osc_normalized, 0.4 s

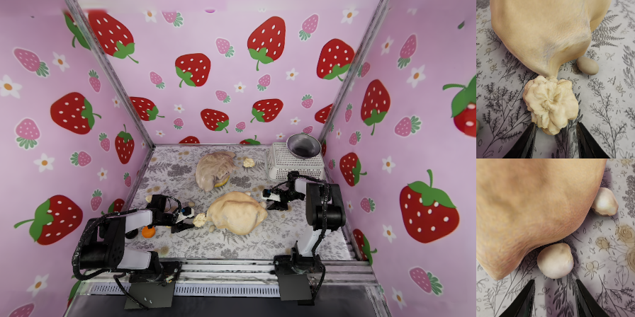R 273 -223 33, 5 64 -77, 100 -6 1, 43. L 203 173 31, 12 -75 -65, -99 -15 0, 43. Camera -133 -60 899, 64 -1 -77, -4 -100 -2

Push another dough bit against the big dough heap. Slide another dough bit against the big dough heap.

[-0.001, -0.005, 0.002, 0.000, 0.000, 0.000, 0.07, 0.003, 0.001, -0.002, 0.000, 0.000, 0.000, 0.08]
